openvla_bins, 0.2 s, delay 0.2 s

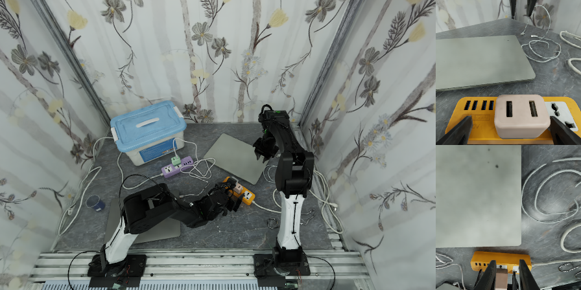R 202 66 939, -10 69 72, 81 48 -34, 24. L 76 205 922, 60 -33 73, 77 50 -40, 83. Camera 887, 0 -63 -78

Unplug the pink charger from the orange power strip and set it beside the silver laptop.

115 138 126 118 126 134 66 128 128 128 128 128 128 226
